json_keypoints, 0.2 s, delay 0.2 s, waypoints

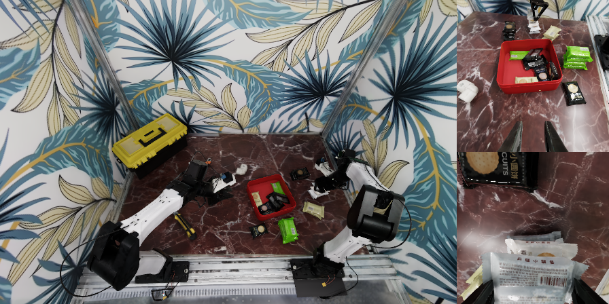R 323 -408 80, 18 6 -98, 29 -96 0, 73. L 251 42 173, 12 -83 -55, -99 -16 2, 22. Camera -109 70 895, 62 -3 -78, -2 -100 2
{"right": {"points": [300.6, -414.9, 197.5, 309.3, -363.3, 79.9, 336.0, -452.4, 79.6]}, "left": {"points": [236.3, 141.8, 238.3, 230.3, 38.9, 173.3, 271.8, 45.7, 172.4]}}

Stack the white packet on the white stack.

{"right": {"points": [298.2, -416.2, 185.6, 306.7, -365.6, 67.9, 332.9, -453.0, 67.6]}, "left": {"points": [235.9, 142.2, 238.8, 229.8, 39.5, 173.4, 271.6, 46.0, 172.9]}}
